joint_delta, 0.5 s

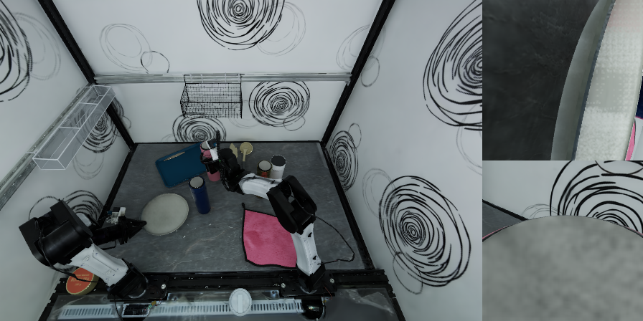R joints 36 118 79 24 3 -1, 479 66 203, 79 56 -24, 58 -82 2, 64. L joints 48 99 38 -48 58 20, 224 346 54, 51 -69 -51, 32 -39 86, 8. Camera -133 -56 881, 65 -2 -76, -2 -100 0

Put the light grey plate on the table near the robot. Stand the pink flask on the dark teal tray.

R502679800416584524459 L473575522269433826492
